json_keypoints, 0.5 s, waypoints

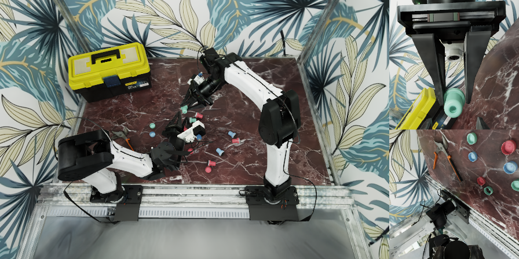R 290 28 206, -30 74 -60, -9 -65 -76, 24. L 242 40 202, 99 -16 3, -8 -62 -78, 38. Camera -159 -24 879, 46 2 -89, 1 -100 -2
{"right": {"points": [326.0, -61.1, 277.5, 291.6, 42.2, 222.6, 287.5, 13.6, 189.1]}, "left": {"points": [123.2, 59.4, 198.5, 239.2, 22.1, 178.9, 243.9, 58.1, 224.5]}}

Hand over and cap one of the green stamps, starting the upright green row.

{"right": {"points": [326.0, -61.8, 279.4, 290.4, 33.7, 215.2, 288.5, 20.7, 200.1]}, "left": {"points": [143.4, 54.7, 204.6, 258.9, 15.6, 185.1, 264.2, 51.6, 229.9]}}
